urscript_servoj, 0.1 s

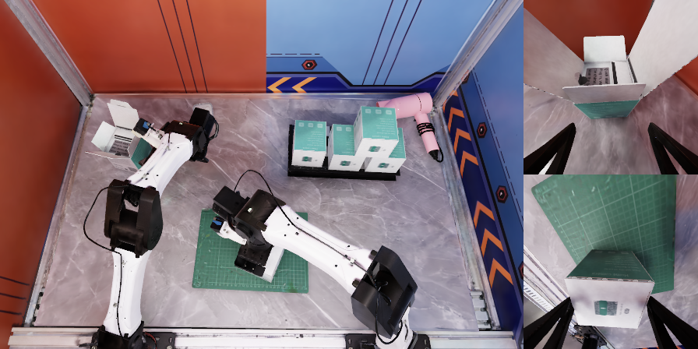R joints 54 114 98 -75 -2 -15, 217 -1 107, -2 -1 -100, 93 -36 -2, 92. L joints -16 141 118 -63 -59 -85, 504 311 89, 27 82 -51, 95 -32 -1, 93. Camera 6 -14 950, 44 1 -90, 1 -100 -1
servoj([0.9415, 1.9882, 1.7066, -1.3081, -0.0265, -0.2639]) # right
rq_move(3) # right
servoj([-0.2784, 2.4526, 2.0579, -1.1016, -1.0302, -1.4775]) # left
rq_move(1) # left

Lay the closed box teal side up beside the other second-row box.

servoj([0.9485, 1.9720, 1.6020, -1.2048, -0.0150, -0.2125]) # right
rq_move(0) # right
rq_move(0) # left
